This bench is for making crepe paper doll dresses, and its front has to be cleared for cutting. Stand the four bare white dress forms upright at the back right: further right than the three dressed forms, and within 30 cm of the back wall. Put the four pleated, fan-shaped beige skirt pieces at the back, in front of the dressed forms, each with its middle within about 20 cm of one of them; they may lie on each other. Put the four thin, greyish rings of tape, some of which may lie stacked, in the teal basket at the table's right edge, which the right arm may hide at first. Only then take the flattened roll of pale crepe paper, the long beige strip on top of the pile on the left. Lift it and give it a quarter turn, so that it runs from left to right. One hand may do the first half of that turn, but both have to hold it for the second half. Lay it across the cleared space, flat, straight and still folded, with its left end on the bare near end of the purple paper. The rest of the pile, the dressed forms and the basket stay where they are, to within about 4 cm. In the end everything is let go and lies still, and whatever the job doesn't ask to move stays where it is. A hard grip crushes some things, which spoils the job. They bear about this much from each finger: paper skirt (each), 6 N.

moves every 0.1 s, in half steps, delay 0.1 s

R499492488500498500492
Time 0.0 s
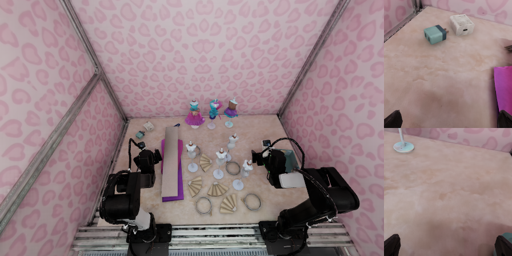C550 R597704376501542591599486505093 L430703372473547584593492535094

R499484477497494501492
R495464445495486502495
R492444421492478502500
R487436396486472504500
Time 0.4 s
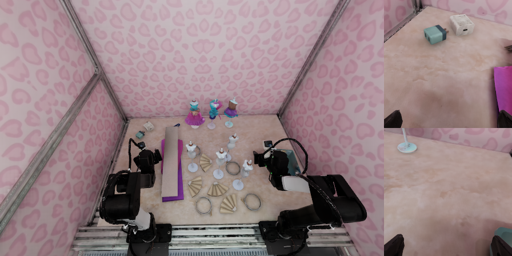C550 R598697370498540592599487508085 L430703372473547584593492535094

R481448381479466505500
R473470372469462504500
R466484369461460504500
R452478373460458503500
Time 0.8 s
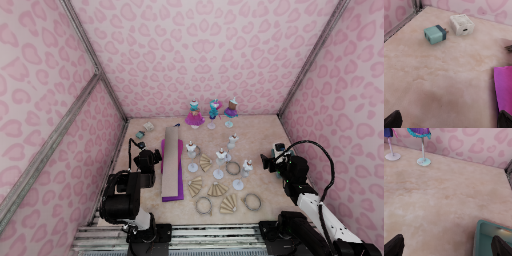C550 R597680352484541590597487523085 L430703372473547584593492535094

R441468373463456505500
R425464376463456505500
R417462379465458506500
R412460381466460505500
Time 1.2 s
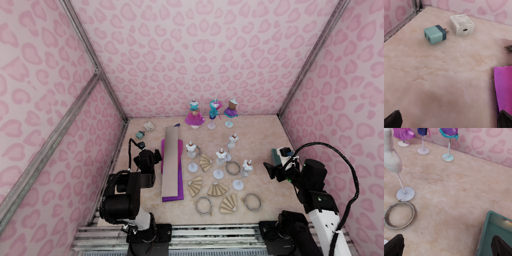C550 R589670339470548583592490539085 L430703372473547584593492535094

R408454383469462504500
R420452390471470503500
R438454399472480501500
R469468427478494499500
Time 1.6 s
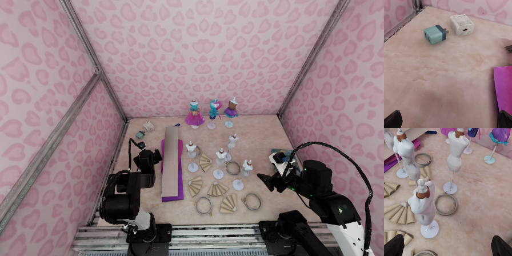C550 R571659322448554566577496564085 L430703372473547584593492535094

R493482453480506499500
R516500486484518496500
R519504499488518496500
R517502502495514497500
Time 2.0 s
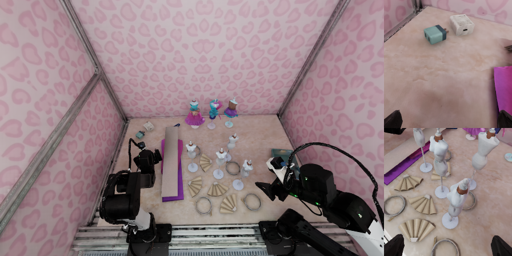C550 R569657316448559561576500565085 L430703372473547584593492535094

R512496499497508501500
R507492499
R505492498
R504492497
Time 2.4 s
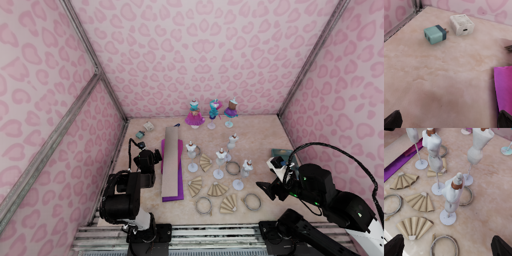C550 R570658316450560562577500563085 L430703372473547584593492535094

R501494498
hold
hold
hold
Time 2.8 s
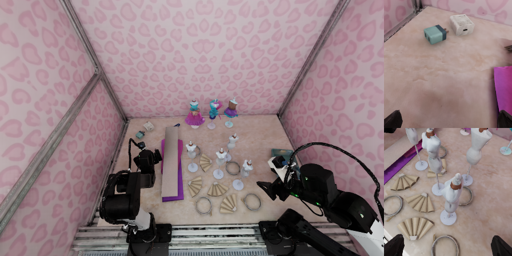C550 R570657316449560562578501563085 L430703372473547584593492535094

hold
R495510509505500503500
R490520519509500505500
R477540535515500510500
R467552548522500514500
R462546555526500519500
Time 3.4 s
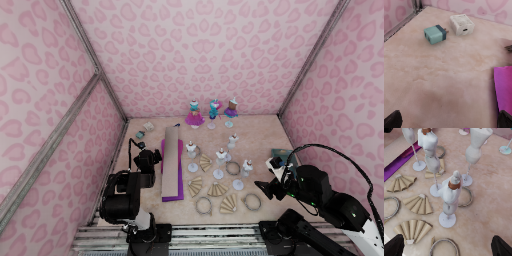C550 R568665319450558564579501562085 L430703372473547584593492535094

R456530561526500519500
R455512562525498518500
R456502558521498516500
R462504550516498513500
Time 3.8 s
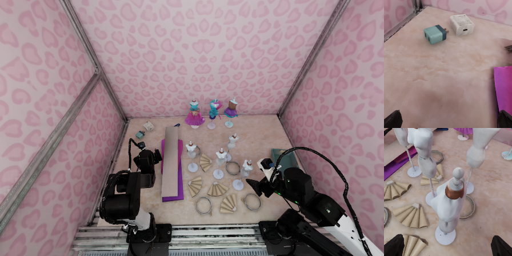C550 R564672327447551568579500561085 L430703372473547584593492535094

R465504540515498510500
R474500527513498509500
R479500523510498507500
R481500519508498506500
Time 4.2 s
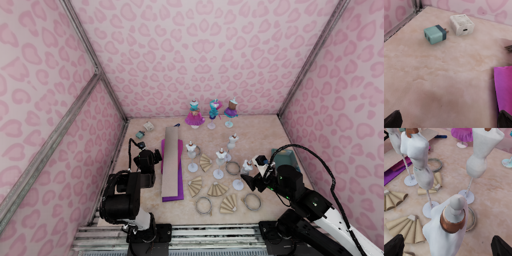C550 R560673332446546570579500561085 L430703372473547584593492535094

R481506519504498505500
R482512517
R483512516
R484512514
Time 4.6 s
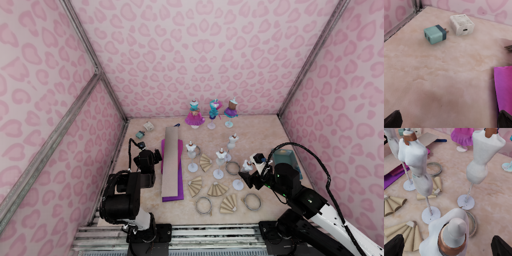C550 R558674335446546571579500561085 L430703372473547584593492535094

R485510510
R489508508
R492506502
R493506501
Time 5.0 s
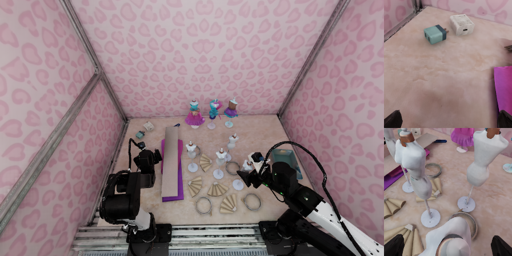C550 R557674336446545571579500561085 L430703372473547584593492535094

R494508499
R494508499
R495506497
R496502500
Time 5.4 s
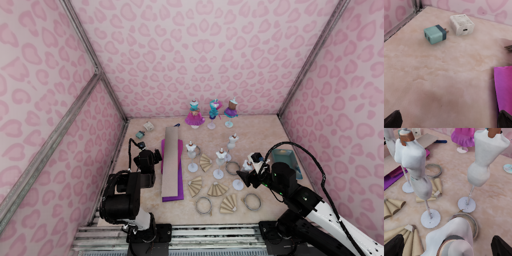C550 R557675336445545571579500561085 L430703372473547584593492535094

hold
hold
hold
hold
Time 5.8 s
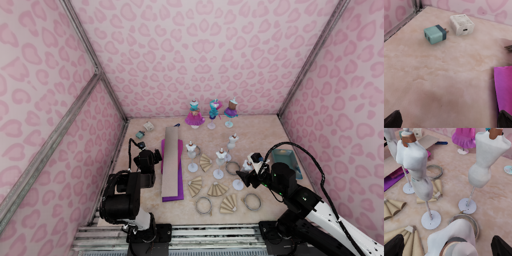C550 R556675336445544571579500561085 L430703372473547584593492535094

hold
R501502498498500499495
R501502498500500500495
R501502498500500500491
R501502498500500500491
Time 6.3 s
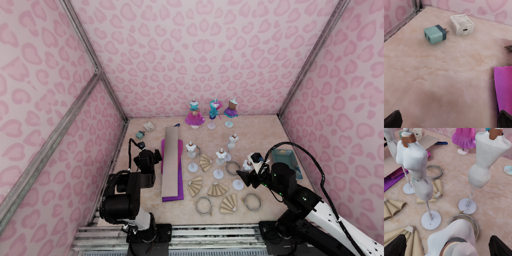C550 R557675336445544571579500561078 L430703372473547584593492535094

R500498500500500500491
R500498500500500500491
R500496500500500500491
R500498500500500500491
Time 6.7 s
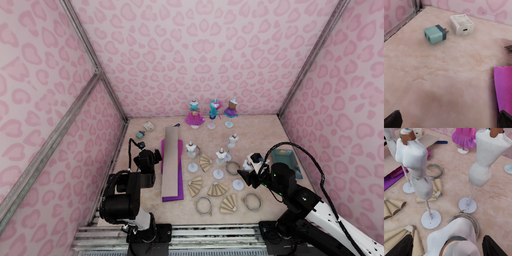C550 R557675336445544571579500561064 L430703372473547584593492535094

R500498500500500500491
R500498500500500500491
R500498500500500500491
R500498500500500500491
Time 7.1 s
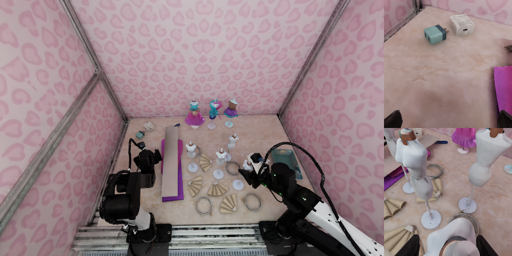C550 R557675336445544571579500561049 L430703372473547584593492535094

R500498500500500500491
R500498500500500500491
R500498500500500500491
R500498500500500500491
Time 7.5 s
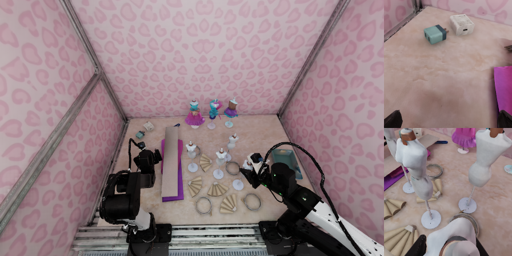C550 R557675336445544571579500561036 L430703372473547584593492535094

R500498500500500500491
R500498500500500500491
R500498500500500500495
R500498500500500500495
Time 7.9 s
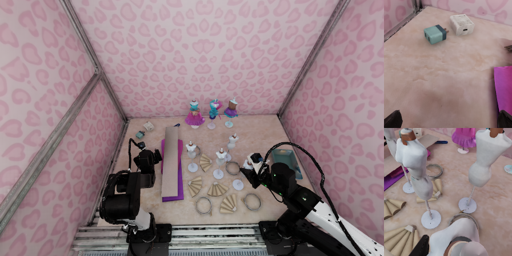C550 R557675336445544571579500561035 L430703372473547584593492535094

R500498500500500500495
R500498500500500500506
R500480500
R500462500
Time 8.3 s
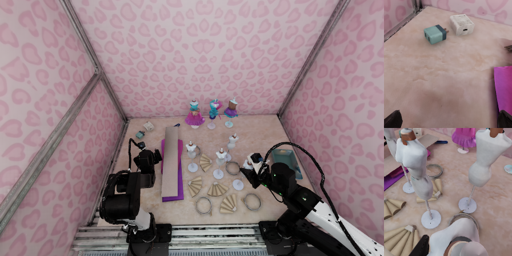C550 R557675336445545570579500561035 L430703372473547584593492535094

R501420503
R502386508
R520410531502506501500
R538454552500512500500
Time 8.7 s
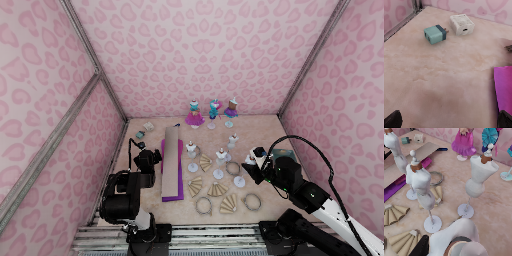C550 R558658339446542573581501559035 L430703372473547584593492535094

R549502565496516495500
R546514567496512495500
R540496569503508499500
R540480573508508502500
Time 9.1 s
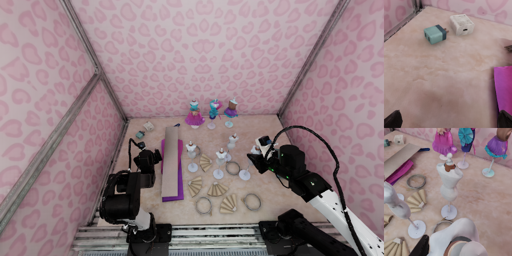C550 R568664350457551575587503548035 L430703372473547584593492535094

R527472560514504503500
R526464561517504502500
R530466568517506502500
R541470581515512501500
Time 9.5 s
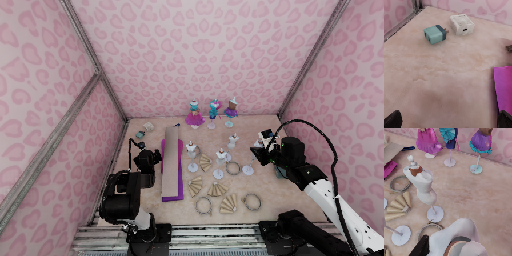C550 R573663357461551577590503544035 L430703372473547584593492535094

R532472567515508501500
R532470567515508501500
R537468572515510501500
R546468583515512501500
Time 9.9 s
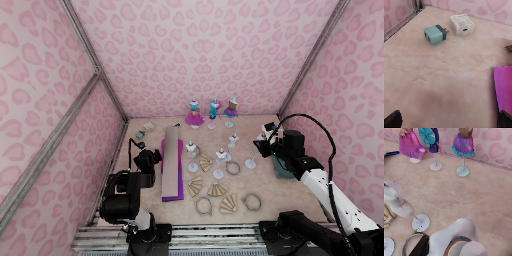C550 R579664367467551580593503536035 L430703372473547584593492535094

R539472568516510500500
R539472568516510500500
R541472572516510500500
R552470586514514499500
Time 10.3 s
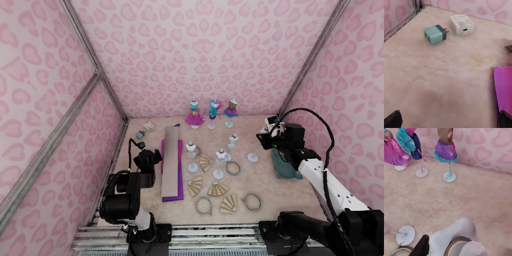C550 R586664377473550582596503529035 L430703372473547584593492535094

R542474570514512499500
R543474568513514498500
R548474571513516498500
R560474584513520498500
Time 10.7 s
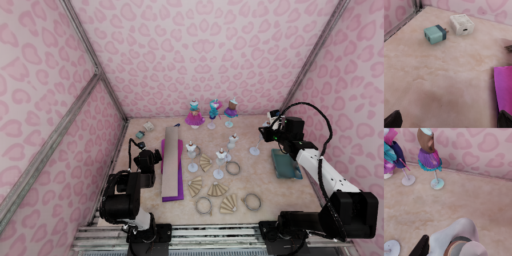C550 R591663387478550584597502524035 L430703372473547584593492535094

R554480569512518499500
R553482567512518499500
R556480570512518499500
R562478583512520499500
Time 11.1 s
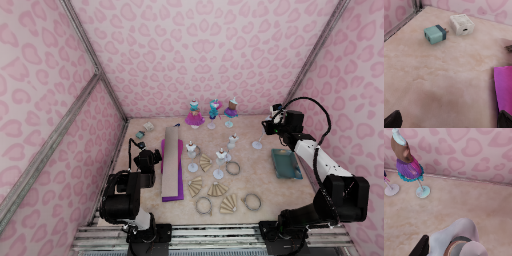C550 R598664397485550586599502516035 L430703372473547584593492535094

R554480569510518498500
R555482568510518498500
R556484569510520498500
R564484579510522498500
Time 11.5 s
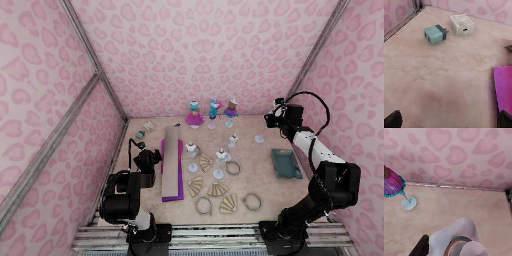C550 R605663408492548587600502508035 L430703372473547584593492535094

R557490564507520499500
R559490563507520499500
R560490566505520498500
R568490577505522498500
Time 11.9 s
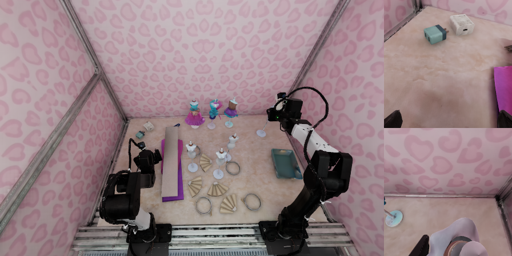C550 R612662419499547588600501500035 L430703372473547584593492535094

R559500559503520499500
R554516556501518498500
R550528559500516500500
R552526568501516498500
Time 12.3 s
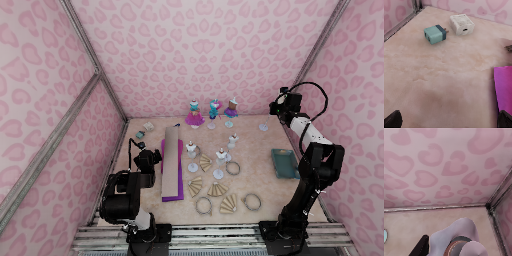C550 R619663431507546589600501492035 L430703372473547584593492535094

R545526551500514500500
R535534528500512500500
R526536511501508498500
R522534510503506499500
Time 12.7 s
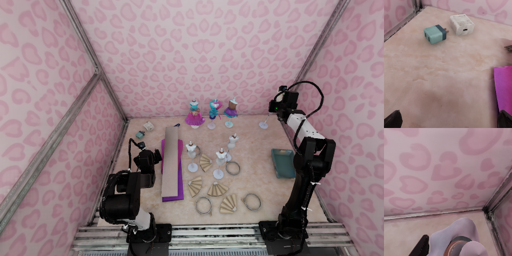C550 R621667435510547588599501488035 L430703372473547584593492535094

R521540511
R521542511
R520540509
R520536506
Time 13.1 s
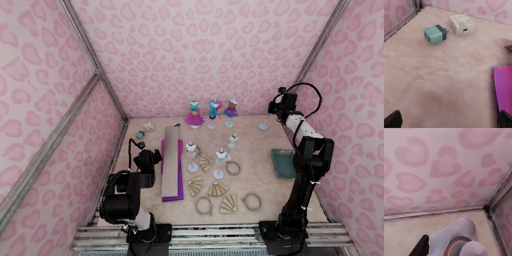C550 R621671436510548587599501488035 L430703372473547584593492535094

R520532506505504498500
R520530506505504498500
R521530507505504498500
R521526507504504497500
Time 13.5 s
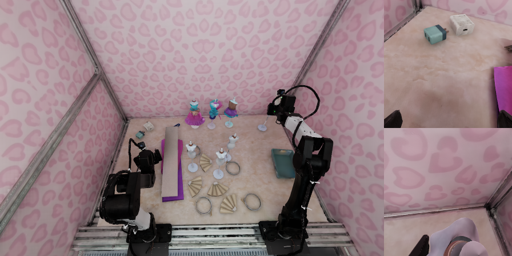C550 R621674436510547588599501488035 L430703372473547584593492535094

R520522506
R520518506
R519516503
R519516503
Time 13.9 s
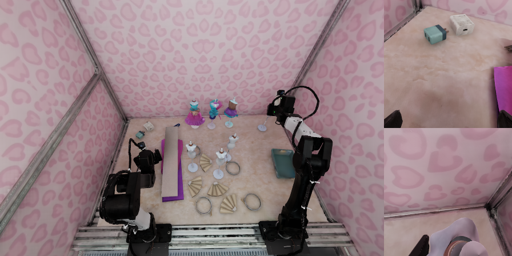C550 R622674436510547588599501488035 L430703372473547584593492535094

R519518503
R517516502
R512510502
R506510501
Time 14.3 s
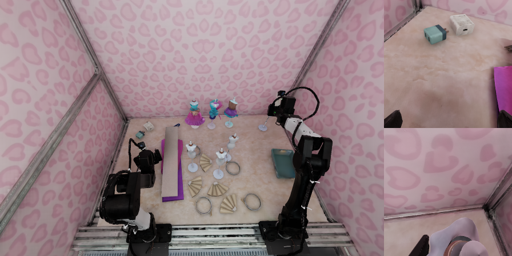C550 R624675436512545588599500487035 L430703372473547584593492535094

R503510499
R501510498
R499510497
R499510497
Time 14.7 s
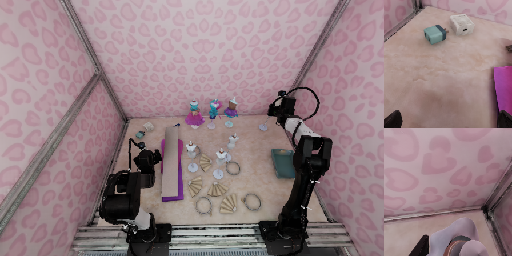C550 R624675437512545589599500486035 L430703372473547584593492535094

R499510497
R499510497
R499508497
R499508497
R499508497
R499508497
R499508497
R499508497
R499508497
R499508497
R499508497
R499508497
R499508497
R499508497497500501540
R501508498497500501540
R499498502501500503529
R499476506508500502506
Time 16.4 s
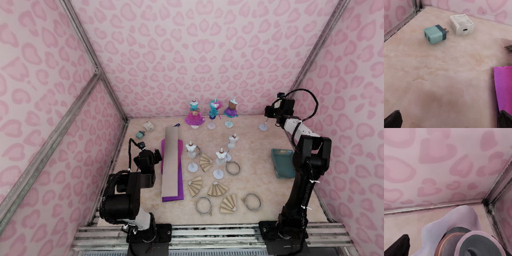C550 R624680435512549586599500486077 L430703372473547584593492535094

R501468507511500501500
R501468507509500500500
R501468507509500500500
R499470506509500500500
R499470506509500500500
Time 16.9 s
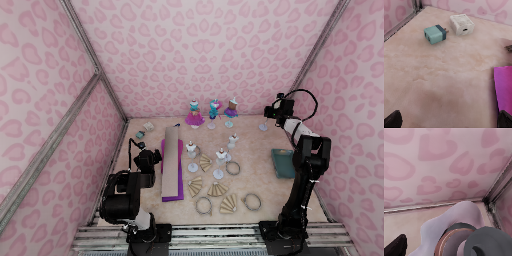C550 R624680435512549586599500486080 L430703372473547584593492535094

R499472506509500500500
R500474504506500501500
R499478502
R500484500
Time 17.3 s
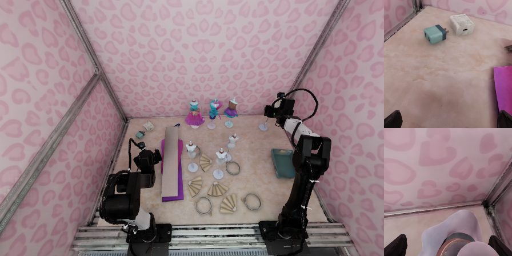C550 R624678437512547588599500486080 L430703372473547584593492535094

R499492497
R499494497
R499494497
R499494497
R499494497
R499494497
R499496497
hold
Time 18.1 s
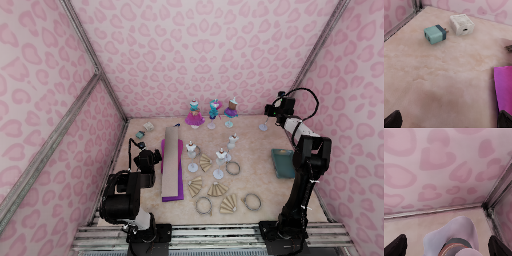C550 R624676437512546588599500486080 L430703372473547584593492535094

hold
R500506500
R500506500
R500506500
R500506500
R500506500
R500504500
R500504500
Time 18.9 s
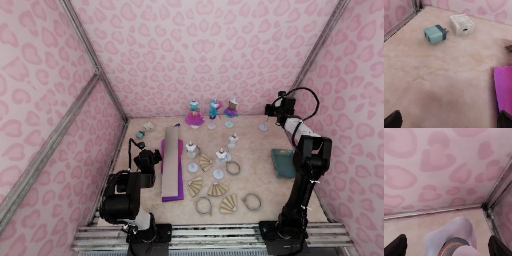C550 R624676436512546588599500486080 L430703372473547584593492535094

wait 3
R498496487
R496490473
R492478446
R489468426
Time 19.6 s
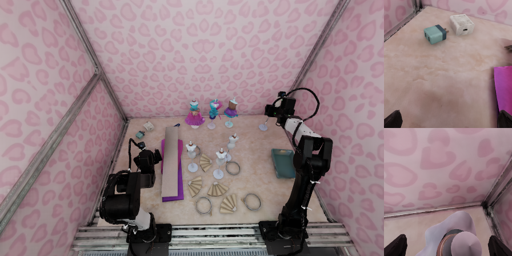C550 R624676433512547587599500486080 L430703372473547584593492535094

R488460424
R481460424505498498500
R477472424503494499500
R470482421500492500500
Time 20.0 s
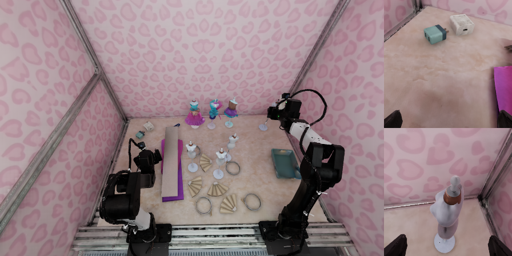C550 R622668420512546588599500486080 L430703372473547584593492535094

R455488426500486500506
R443494429500480500506
R435502431498476499500
R441510453498478499500
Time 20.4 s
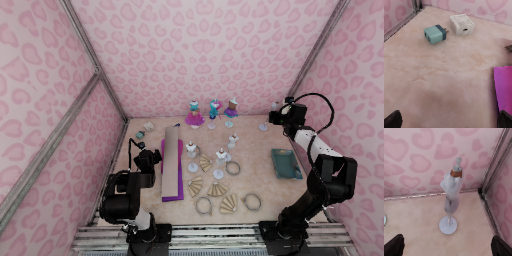C550 R617664408508545589600501491085 L430703372473547584593492535094

R436512455499476497500
R435514447498474499500
R426514436496472498500
R439504452499476497500
